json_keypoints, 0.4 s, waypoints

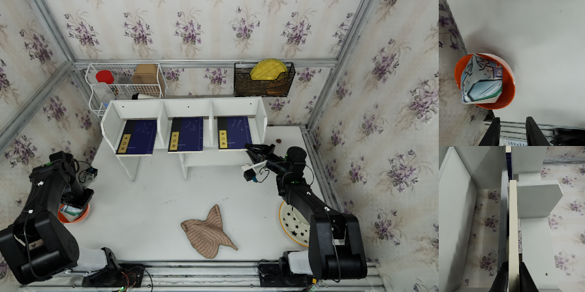R 373 -170 258, 64 77 -1, 2 -1 100, 9. L 212 450 123, 3 23 -97, -20 -95 -24, 25. Camera -138 -65 864, 65 0 -76, 0 -100 0
{"right": {"points": [296.0, -262.2, 259.0, 372.8, -170.2, 243.6, 373.4, -170.3, 272.5]}, "left": {"points": [208.4, 422.4, 239.2, 207.9, 429.1, 117.3, 216.8, 471.9, 127.9]}}

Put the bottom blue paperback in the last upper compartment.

{"right": {"points": [296.8, -262.2, 259.8, 373.1, -170.1, 223.6, 374.8, -170.4, 293.1]}, "left": {"points": [208.5, 422.5, 239.4, 207.9, 428.7, 117.4, 217.0, 472.5, 128.3]}}
